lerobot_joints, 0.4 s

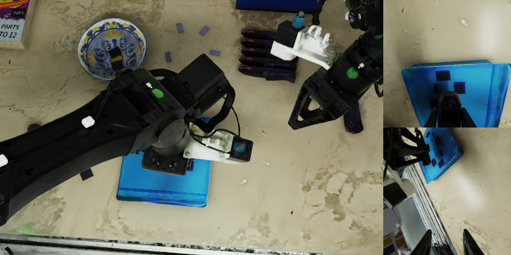R joints 15 105 83 -82 -38 -35, 254 -129 139, -34 56 -76, 59 -50 -64, 39. L joints -48 99 70 -54 -1 53, 222 58 69, 6 -7 -100, -98 19 -8, 26. Camera 3 2 860, 31 4 -95, 1 -100 -4
{"right_j1.pos": 15.4, "right_j2.pos": 104.5, "right_j3.pos": 83.1, "right_j4.pos": -81.7, "right_j5.pos": -38.2, "right_j6.pos": -35.4, "right_grip.pos": 42, "left_j1.pos": -48.2, "left_j2.pos": 99.1, "left_j3.pos": 69.6, "left_j4.pos": -54.2, "left_j5.pos": -0.7, "left_j6.pos": 52.7, "left_grip.pos": 29}

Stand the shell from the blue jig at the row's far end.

{"right_j1.pos": 15.4, "right_j2.pos": 104.5, "right_j3.pos": 83.1, "right_j4.pos": -81.7, "right_j5.pos": -38.2, "right_j6.pos": -35.4, "right_grip.pos": 41, "left_j1.pos": -57.2, "left_j2.pos": 92.3, "left_j3.pos": 61.2, "left_j4.pos": -38.2, "left_j5.pos": -10.0, "left_j6.pos": 58.9, "left_grip.pos": 0}
